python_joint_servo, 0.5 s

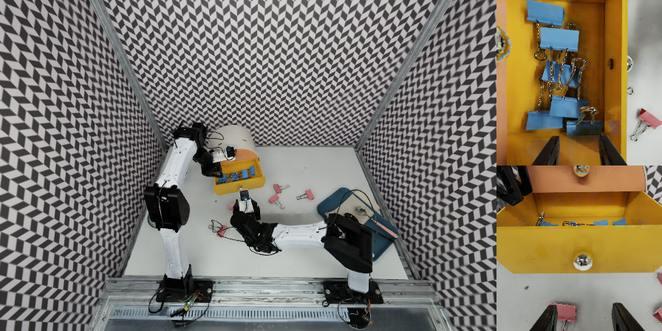R joints 69 111 65 17 53 23, 302 95 142, 93 20 -31, 21 -98 1, 46. L joints -6 118 122 -86 25 69, 407 195 198, 6 -43 -90, -97 -23 4, 32. Camera -103 64 880, 63 1 -78, 1 -100 -1
right.servo_j([1.200, 1.943, 1.141, 0.302, 0.926, 0.397])
right.gripper.move(0.046)
left.servo_j([-0.101, 2.063, 2.132, -1.508, 0.429, 1.207])
left.gripper.move(0.032)

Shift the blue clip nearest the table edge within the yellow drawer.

right.servo_j([1.200, 1.943, 1.141, 0.301, 0.926, 0.397])
left.servo_j([-0.111, 2.080, 2.138, -1.532, 0.406, 1.209])
